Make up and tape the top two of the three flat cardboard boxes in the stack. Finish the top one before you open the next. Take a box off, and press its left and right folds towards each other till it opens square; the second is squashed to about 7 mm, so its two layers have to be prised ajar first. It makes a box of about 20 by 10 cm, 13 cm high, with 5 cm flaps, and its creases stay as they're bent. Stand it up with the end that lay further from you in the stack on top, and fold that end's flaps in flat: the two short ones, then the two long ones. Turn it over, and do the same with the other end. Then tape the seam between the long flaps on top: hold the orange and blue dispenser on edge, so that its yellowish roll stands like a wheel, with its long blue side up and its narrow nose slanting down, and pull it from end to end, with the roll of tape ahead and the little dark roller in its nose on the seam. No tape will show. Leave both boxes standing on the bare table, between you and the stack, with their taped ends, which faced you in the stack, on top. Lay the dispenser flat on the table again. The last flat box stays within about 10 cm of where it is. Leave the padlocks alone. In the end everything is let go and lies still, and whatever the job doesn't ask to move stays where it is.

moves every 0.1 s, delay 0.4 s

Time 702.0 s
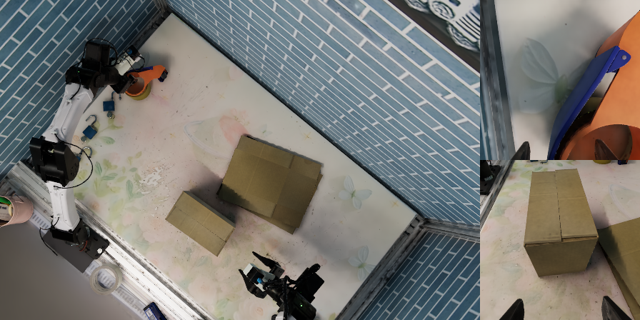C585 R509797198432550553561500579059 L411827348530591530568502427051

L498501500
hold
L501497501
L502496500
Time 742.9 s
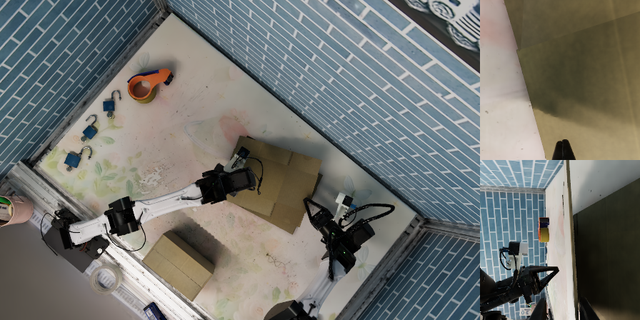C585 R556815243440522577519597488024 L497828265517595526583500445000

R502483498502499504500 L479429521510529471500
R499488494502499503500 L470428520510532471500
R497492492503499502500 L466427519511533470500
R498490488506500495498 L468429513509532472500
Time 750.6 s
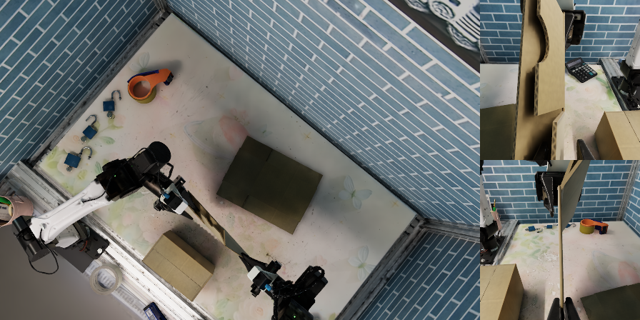C585 R505763208425519564565500576002 L474764236573527437435498424023

L495486499502502493500
L495485499502502493500
L495485499502502493500
L495485499502502493500
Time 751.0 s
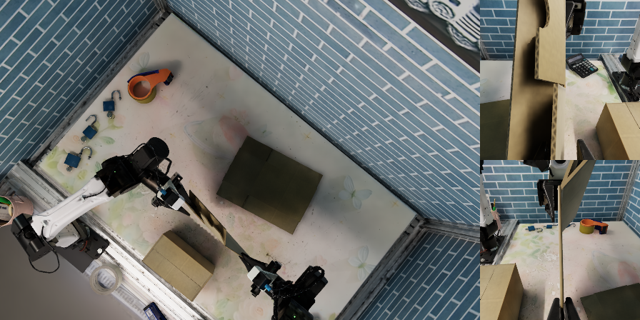C585 R505763208425519564565499576002 L472767237573527437435498424023

L495486499501502494500
L497490498501502495500
L499494499501501497500
L501498500
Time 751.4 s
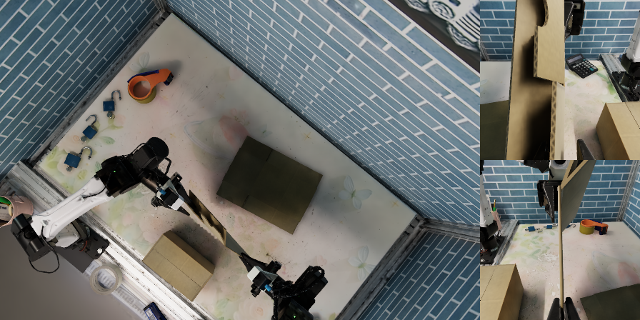C585 R505763208425519564565499576002 L472767237573526437435500424023

hold
hold
hold
L500501500500500501477
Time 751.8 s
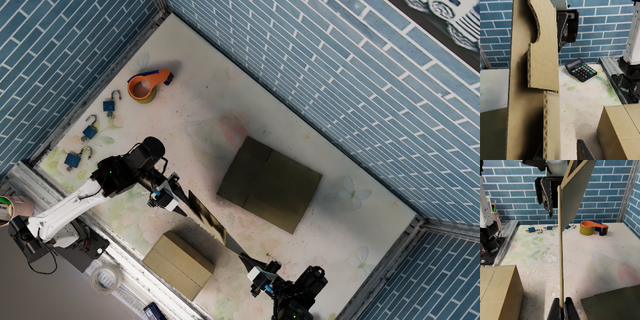C585 R505763208425518564565499576002 L471764237573523436434503425023

L500501500500500501477
L500500500500500501492
hold
hold
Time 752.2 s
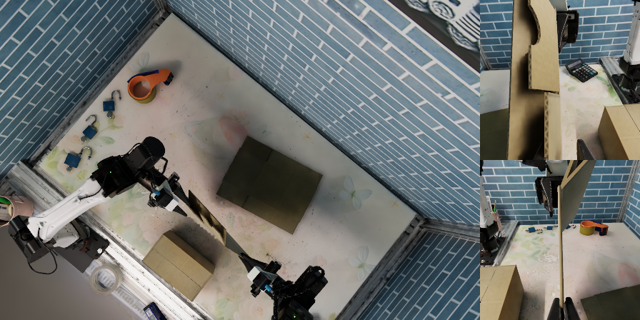C585 R505763208425518564565499576002 L471763237574523436434504425016

hold
R502501501500500500522 L501503502501499502499
R502501501500501500522 L502505503502497502499
R506507501500502499515 L510506502510492506499
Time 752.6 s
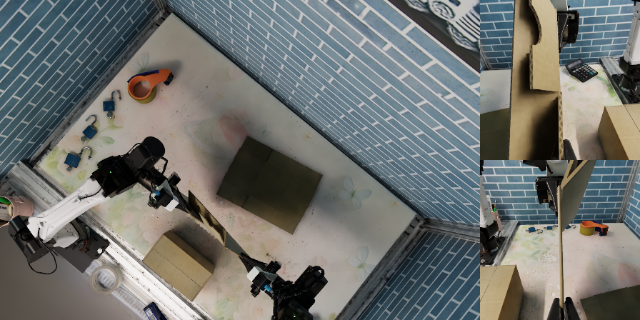C585 R505763208425518564565499576002 L471763237574523436434504425002

R508511499500504497500 L517506500519487509499
R509515499500505497500 L520505495524484511499
R509514499500505496500 L518502491526484510499
R510510499501505494537 L515501492526484510499
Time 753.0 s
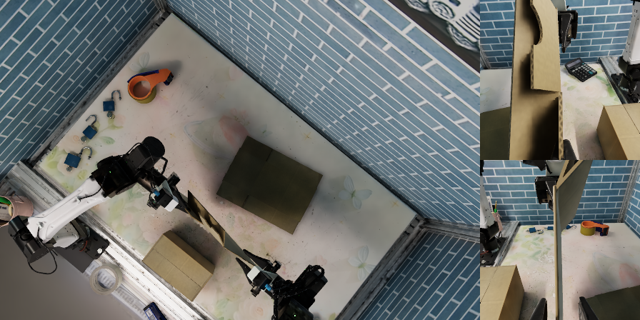C585 R505764208425518563564500576023 L471764237574524437434504425002

R510510499501505492537 L515502494526483509499
R517520504500504493519 L518514496523487511499
R524531509498502493500 L519524498519490513499
R529538513498502493500 L519526501517491513499
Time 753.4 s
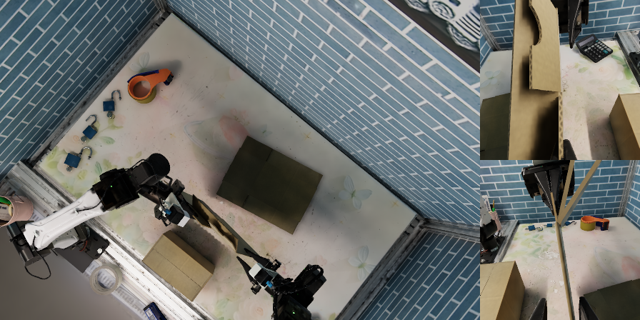C585 R505769208426518565566503575032 L476766232575544450440514422002

R531543515497501492500 L520528501517491513499
R527539512498501491500 L518528499517492513499
R527534512500501490500 L517523498518492511499
R529534512499501491500 L515521492515493511499
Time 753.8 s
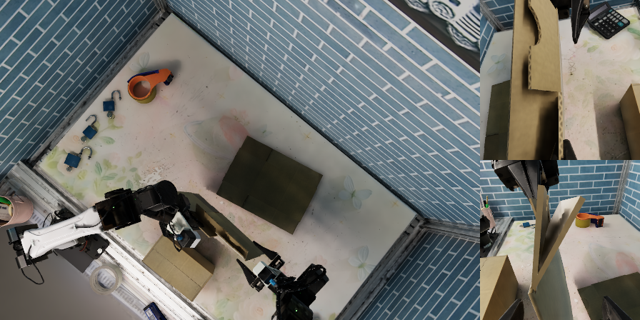C585 R509775210427519566568503574059 L480769226572560465442524422002

R532536514499501491500 L513523486512494512499
R522520520499502488500 L508519484499497514499
R510503523500502485500 L503514485487499516499
R503494526500502485500 L501510491482498516499
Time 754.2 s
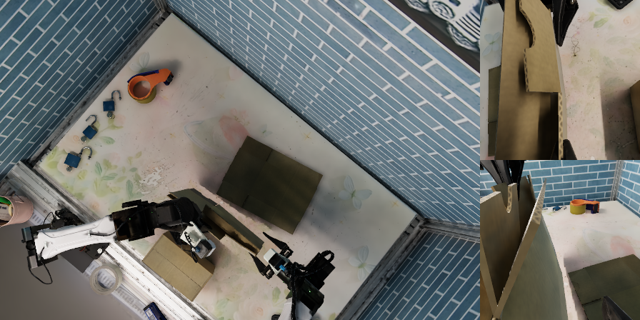C585 R516788214428521566568506573059 L484776224564573478441529424002

R499493528499502486500 L499510491479498515499
R488497523496502488500 L497510486482498513499
R479500518494503488500 L496510480485499510499
R478497510496502490500 L494504480490500505499
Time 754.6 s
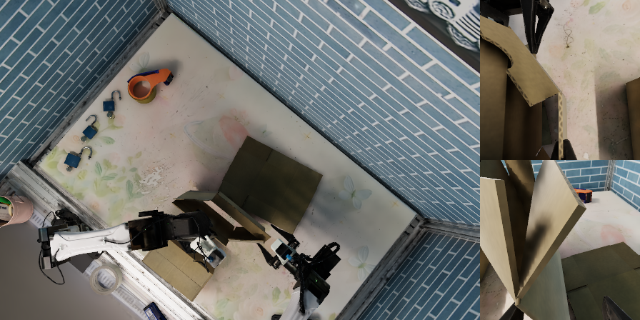C585 R522795220430526566569504572060 L487780219554581479438522425002

R482494504498502491500 L494497481494500500499
R492492504499503492500 L494497483497501499499
R496493503499503492500 L493496486
R497494504500502492500 L496493489498500497499
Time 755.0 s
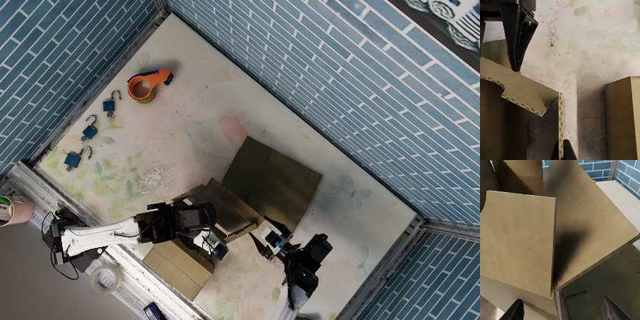C585 R515797225430534563568504573060 L486782218546583469438504421002

R497495503501501492500 L498495491498500497499
R500495503502501493500 L501495492499500497499
R501495502502501493500 L502496492499500497499
R502495502502501493500 L503496492499500497499
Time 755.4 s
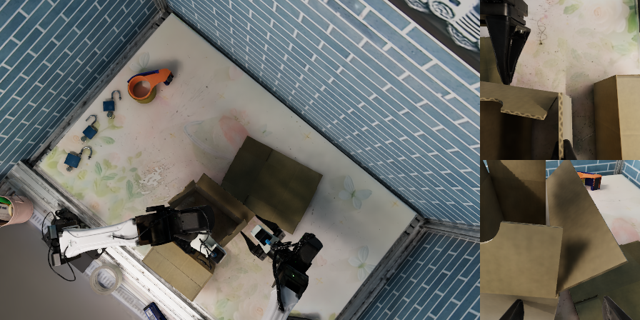C585 R511797225431538562568505573060 L483782216543584466438500422002

R502495502502501493500 L503496493499500497499
R502495502502501494500 L503496493499500497499
R502494502502501494500 L503496494
R502494502502501494500 L503496496
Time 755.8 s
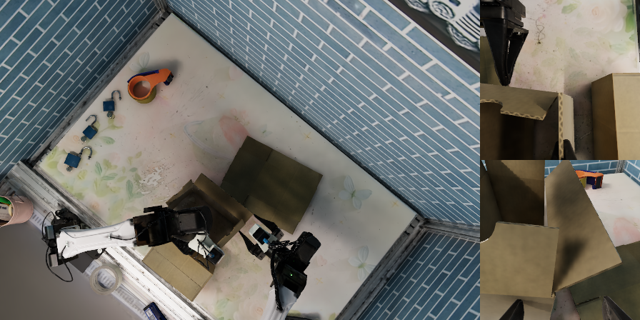C585 R510797226431539561568505573060 L482782215543584466438500422002

R502495502502501495500 L503497499
R501496502502501497500 L502499500
R501499501
hold
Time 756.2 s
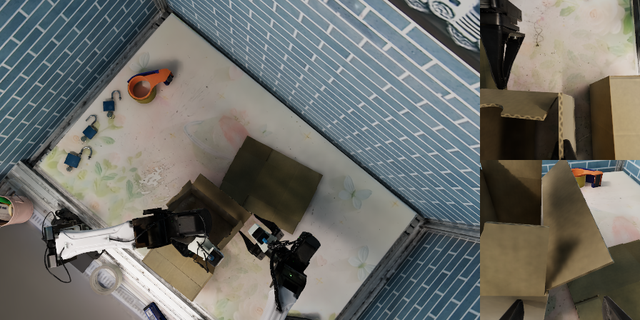C585 R510797226432540561568504573060 L482782214544583465438501422002

hold
hold
hold
hold
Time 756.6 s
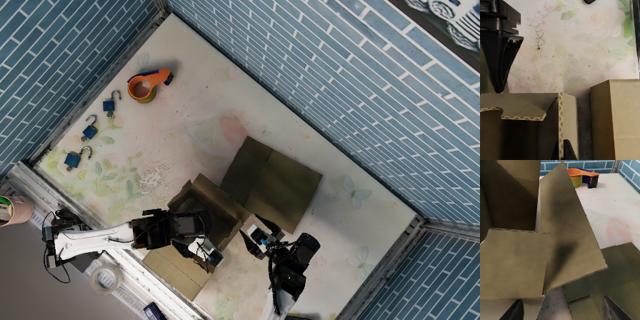C585 R510795226434542563569499573060 L483781213545582465438501422002

hold
hold
R504502501499498503464
R509503503498497505464
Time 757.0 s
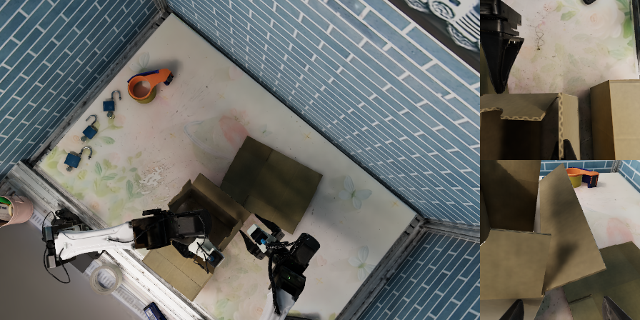C585 R510795226434542563569499572060 L483781213545582465438501422002

R516503508498496505482
R520503511498496505500
R527504513498497505500
R531502514499498504500
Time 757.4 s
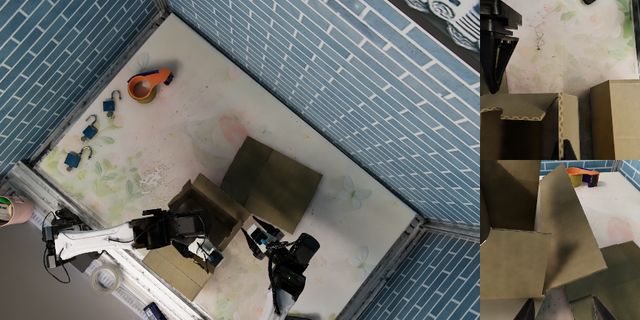C585 R510795226434542562569500573033 L483781213545582465438501422002

R515496517501500502500
R496491518501501500500
R481490518
R475489521
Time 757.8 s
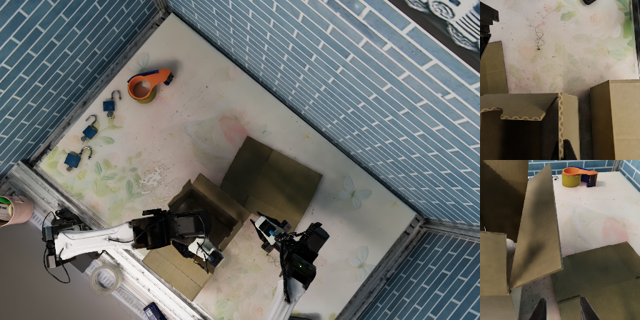C585 R517795232432542560567501575024 L483781213545582465438501422002

R479487509501500499500
R485487497
R488488485500501499500
R486489481499500499500
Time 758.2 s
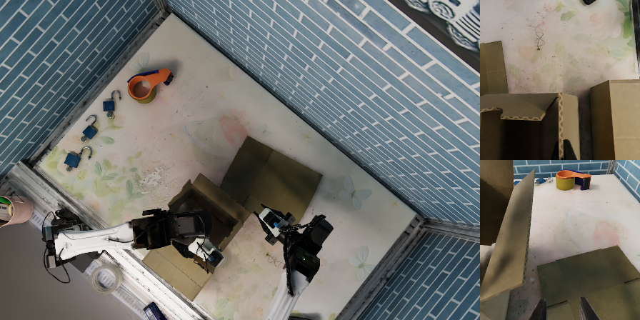C585 R516794238432541560567501575024 L483781213545582465438501422002

R501493478497498498500 L500500501500500500540
R517500475494498497500 L500500501500500500540
R527499475495499496500 L500500501500500500528
R531498477496500495500
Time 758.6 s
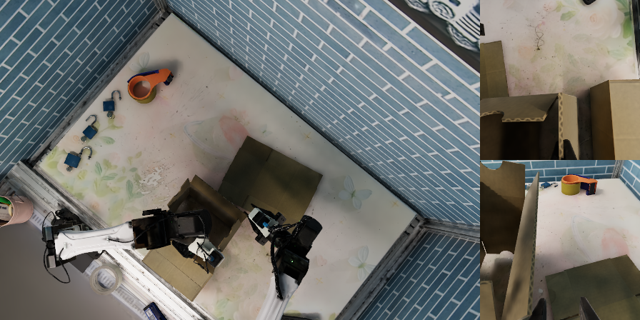C585 R510791236432541560566501575024 L483781213545582465438501422002

R523505481496500497500
R514510487496499498500
R508513493496500499500 L501499501
R507512497496500500500 L502499501
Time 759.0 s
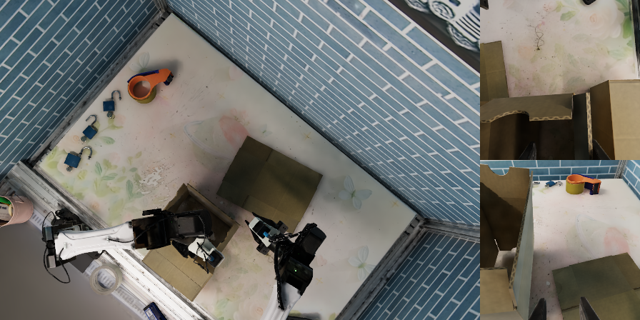C585 R513786230432544559566499576024 L483781213545582465438501422042

R506511499497500500500 L499500494500499499500
R506510500 L496501488
R506510500 L488503478
R506510500 L483503470499499499500
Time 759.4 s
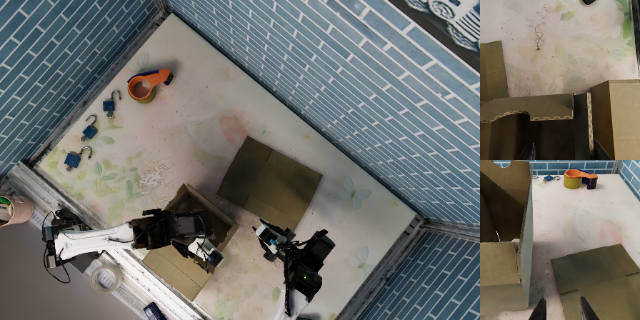C585 R517785226434546559566498575024 L483781213545582465438501422043

R505509500 L478490476495500498500
R505504500 L476476488492499497500
R500496496 L480465498491500493500
R496491492501501498500 L479463502491502492500
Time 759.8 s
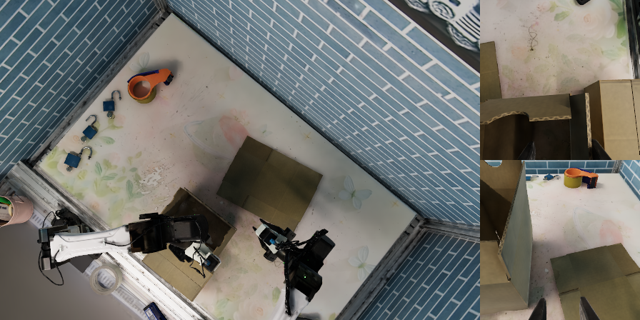C585 R517786227434547559566498576024 L479782208545582463437500423043

R489491488500501497500 L474480518492503493500
R483491484500501495500 L469496531494503494500
R475488476498501494500 L466510543494502496500
R470488469497502494500 L466513546495502496500
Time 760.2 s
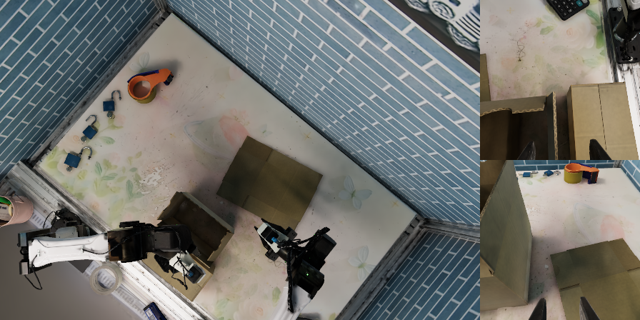C585 R518788226434548558566500575024 L472773203550576458435501424043

R464489466496501494500 L467512544494503496481
R462490465495501494500 L467511541494503496481
R466492467494501496500 L473514536493502498489
R469496468493501498500 L478518530492502500500
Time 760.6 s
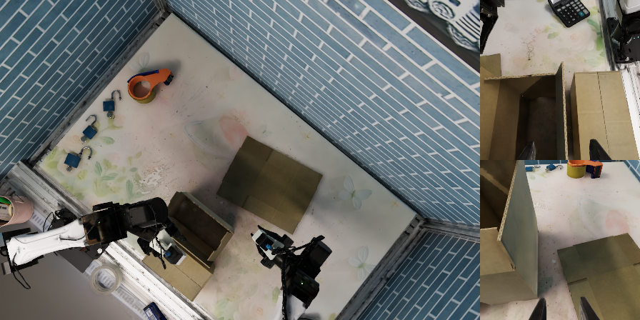C585 R514787220436552557567500575024 L463770216557569455437501422043

R475498473493501499500 L483515521493502501500
R478499478494501499500 L485514517493502501500
R484499485496500499500 L488511512495502501500
R487499490 L491508510496501501500
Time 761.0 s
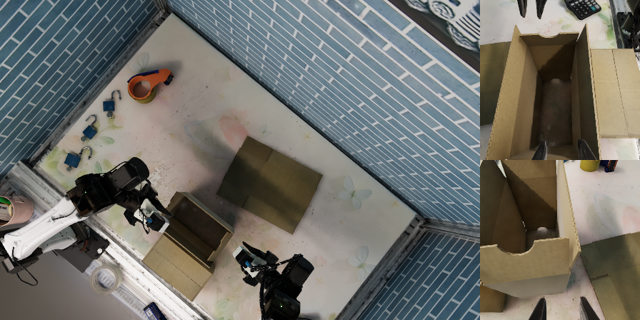C585 R504783209440558555566498575024 L454772233563564456441503420025

R491501493498500500500 L494508507496501502500
R493501495 L496508506496500503500
R493501495 L498508504495500503500
R493500495 L500508502494499504500
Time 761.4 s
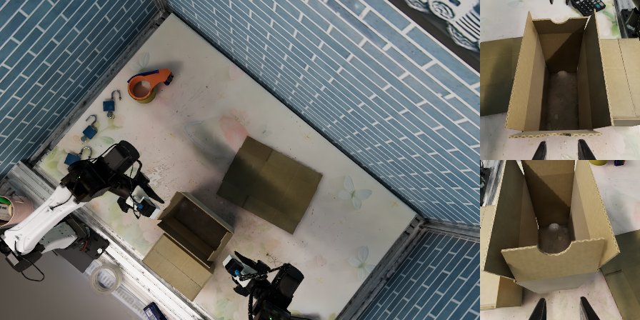C585 R499782204441561553566499575024 L449773240565562457441505419025

R493500496 L500508501494500504500
R495499497 L500508500494500504500
R497500499 L500508500494499504500
L500507500494499504500
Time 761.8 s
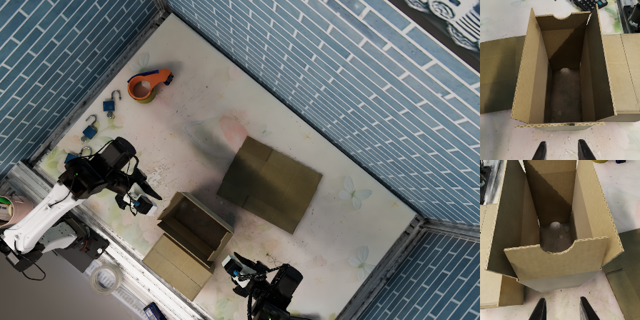C585 R498782203441562552566500575024 L448773242566562458441507419025

L500506500495499503500
L500504500496500502500
R501499502
hold
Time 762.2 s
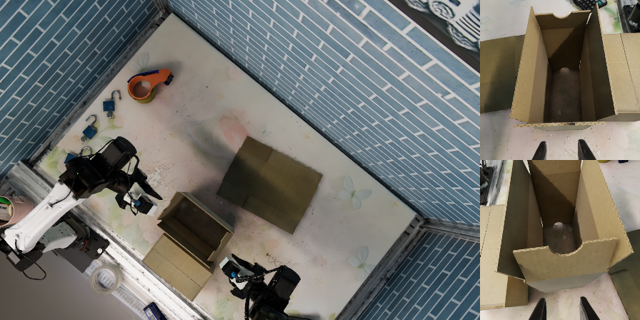C585 R497782202441562551566501575024 L448774242565562457441506419025

L500498499
L500498500
L500498500
hold
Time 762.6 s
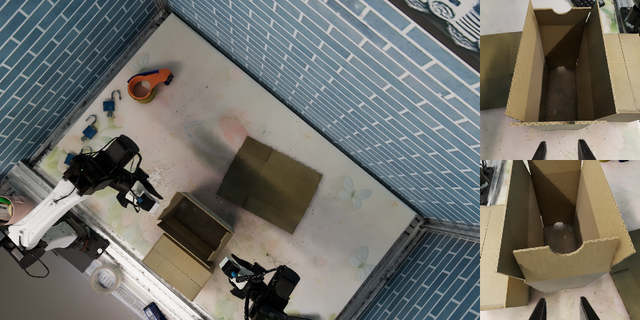C585 R497782202441562551566501575024 L448776242564562455441501419025

hold
L500498501
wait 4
R501503508500501499500 L502510502501500499500
R502507516 L505520505502500498500
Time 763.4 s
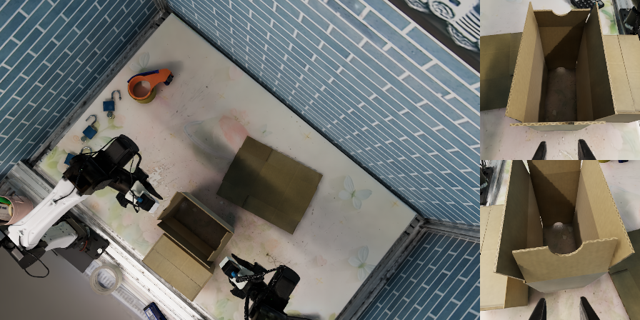C585 R497782202441562552566501575024 L448775242564562454441501419025

R500508521501502499500 L505532507502499498500
R499508524 L505538507501498499500
R491509524 L512522499503497499500
R483512523 L520504492505495499500
R485512518 L527496486505496497500
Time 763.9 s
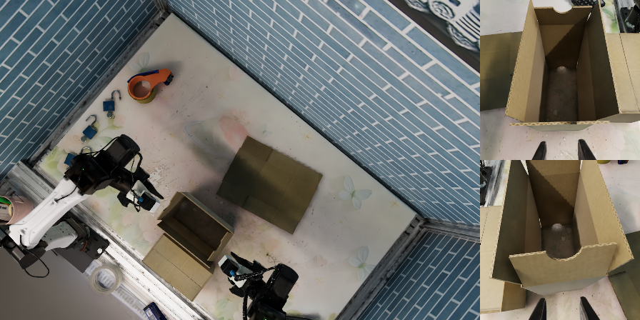C585 R496783204441562552566500575024 L448778243564562454441501419025

R492511513499503501500 L530498482505497498500
R495512515500503500500 L528515487503497500500
R491516517501503500500 L527529492502497503500
R489524514 L519537496502497504500
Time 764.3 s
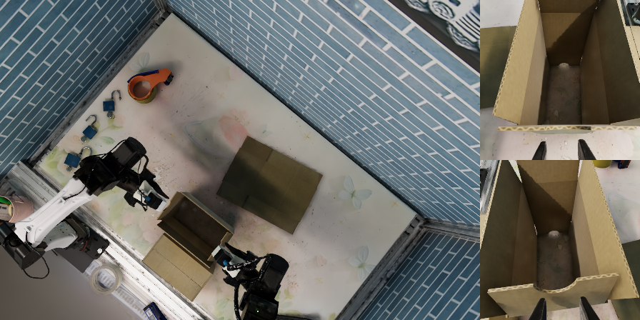C585 R491784210441562552565498576024 L452784241565561455443501418025

R491529510499501500500 L515538498502497504500
R498524505498502500500 L506533499501495506500
R501518502497502499500 L500526500499494508500
R500494499499500493500 L499505501491484519500
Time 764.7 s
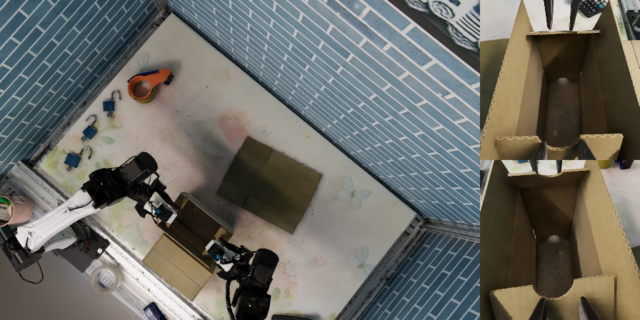C585 R487787213441561552566499575024 L459786235565560454441502419025

R498473496501498487500 L500488501483474529500
R497460496503498484500 L502476501479469534500
R497454496505497483500 L502472500478467535500
R497459496504499484476 L501476499477469534475
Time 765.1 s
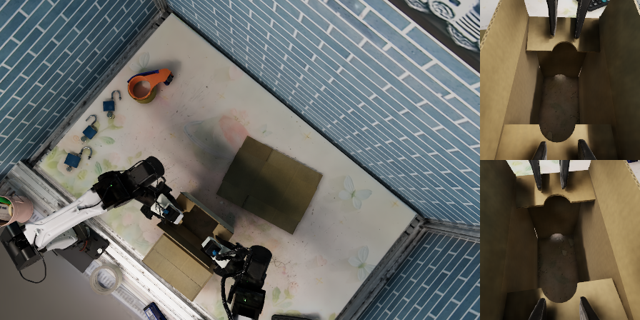C585 R485793213441563551566500575024 L460792233564562454444495417025

R498465498502501485476 L503480499478472533475
R485480491502505491492 L517490511485480524492
R472491483502509496500 L530500523493488515500
R467500476501509500500 L532510526499494509500
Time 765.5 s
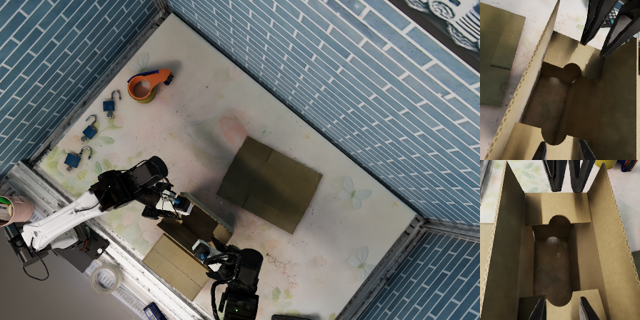C585 R482781214448568553563488577016 L463780234560567456470468410016

R470499480502509501500 L530514525502498506500
R482499489502508501500 L521510518503499504500
R488501494501507501500 L517505515503499502500
R494502497501506500500 L510505512503499502500
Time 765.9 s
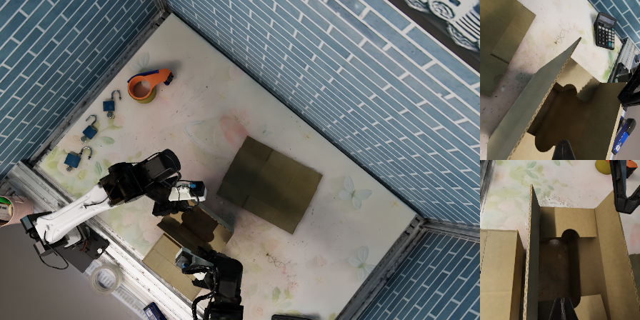C585 R474775209454571553561481577000 L471773238556570455491451414000

R496501499501505500500 L508506511503499502500
R498499501502504500500 L505508509503499503500
R499498503503503500500 L505508508503499502500
R500498504503502500500 L503508507503499502500
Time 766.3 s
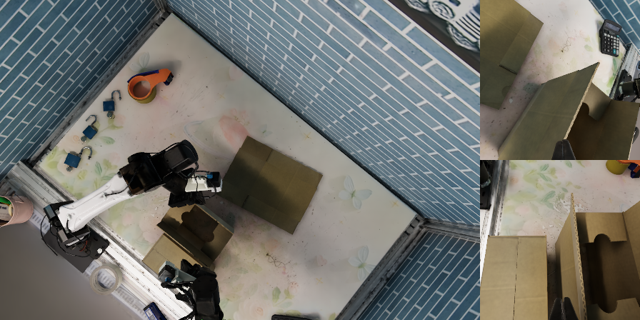C585 R465776201455572554563483576000 L480774242555570454492449414000

R500497504503502500500 L503508507504499502500
R501497505504502500500 L503507507504499502500
R501497505504502500500 L503508507504499502500
R502497505504502500500 L502508507504499502500
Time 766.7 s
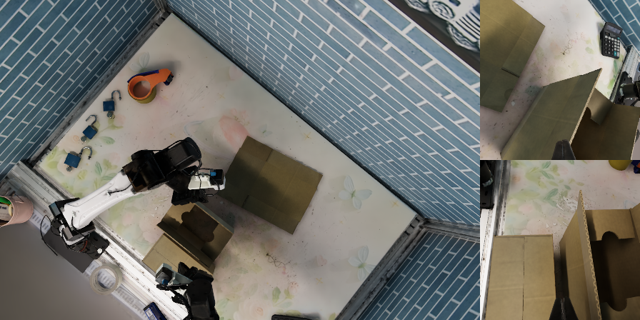C585 R464776199456572553564484575000 L481774244554570454493449414000

R501496506504502500500 L502509507503499502500
R501496507504502500500 L502508506503499502500
R501496506503501500500 L502506505503499501500
R501497504 L501502503
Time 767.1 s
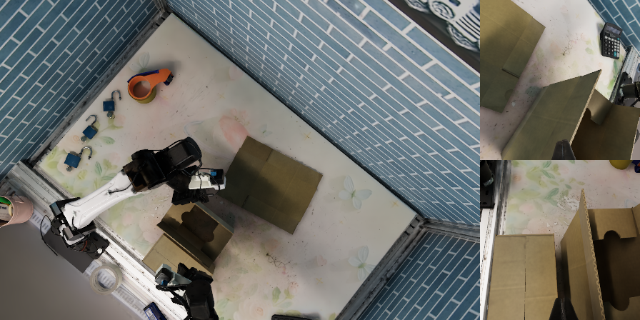C585 R463777199456573553564484575000 L481774244555570454493449414000

R501499502 L501500502
hold
hold
hold
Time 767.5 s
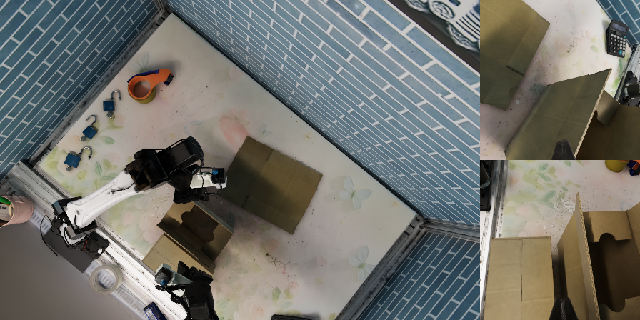C585 R463776200457571555565482574000 L482776245553572456495451413000

hold
hold
L499499498
L499498498
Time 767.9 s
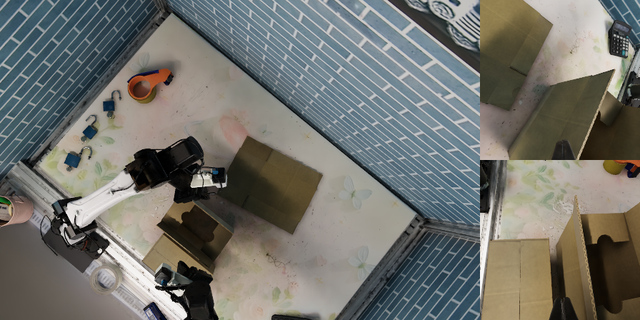C585 R463776201457571556565481573000 L482776246554573457495452412000

L499497498
L499498498
L499498499
L499497499
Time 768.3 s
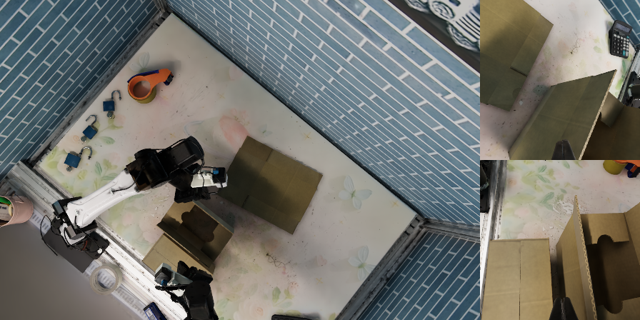C585 R463776200457571556565481573000 L482776246554573457495452412000

L499496499
L499496499
L499496499
L499496499
L499496499
L500497499
L500498499
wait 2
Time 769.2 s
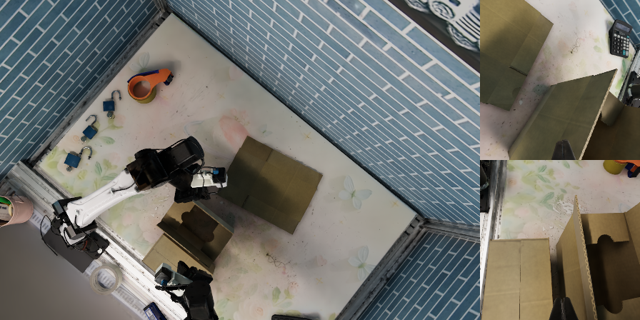C585 R463776200457571556565481573000 L482777246553573457495452412000

R500502501501499500500 L502501501501500498500
R500504501503498499500 L503503502502500496500
R499508502503497500500 L503510502502500495500
R497509503505496502500 L505516502502501496500
R498515503504496502500 L505523502501500497500
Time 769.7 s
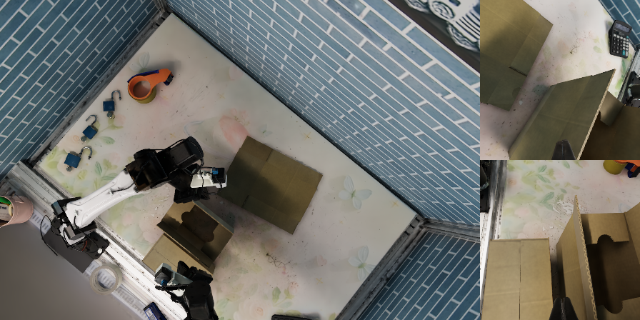C585 R463776200457571556565481573000 L482776246554573457495452412000

R499521502503495502500 L504529502
R506509513501495502500 L495519489499500500500
R513495524500495501500 L488503477499499500500
R515486531501493501500 L488491476
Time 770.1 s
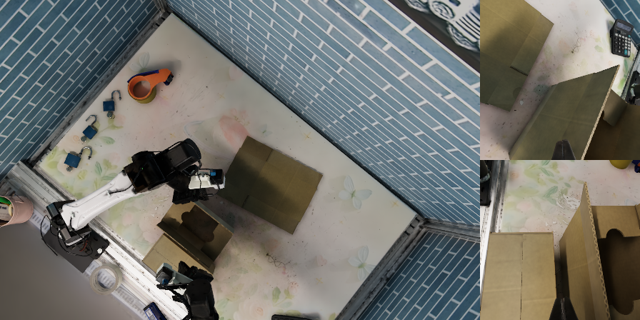C585 R463781199456572554564482575000 L481779245555572458494453412000

R513484528502490500500 L490490476
R512488526504491500500 L492500481501500498500
R513493527505494501500 L491513484
R513508521503496501500 L489525486
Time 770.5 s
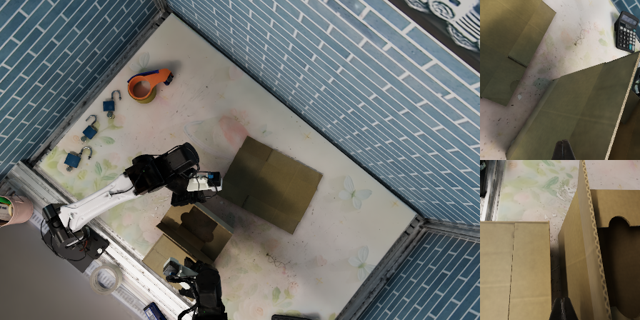C585 R467786203456573552563484576000 L477785242554572457495452413000

R513520516502497501500 L489529488
R509523510501497501500 L491530493
R506525505500498501500 L495527497501499501500
R502507498 L495515501501500502500
